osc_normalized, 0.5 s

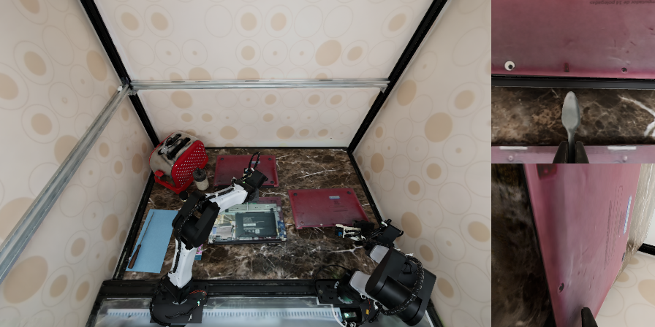R 256 -423 36, 77 -5 -63, 63 -3 77, 19. L 410 55 45, 53 2 -85, 2 -100 -1, 5. Camera -105 66 907, 63 0 -77, 0 -100 0

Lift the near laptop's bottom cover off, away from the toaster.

[0.000, 0.001, 0.001, -0.001, -0.002, -0.001, 0.56, -0.002, 0.001, 0.001, 0.000, 0.000, 0.000, 1.00]
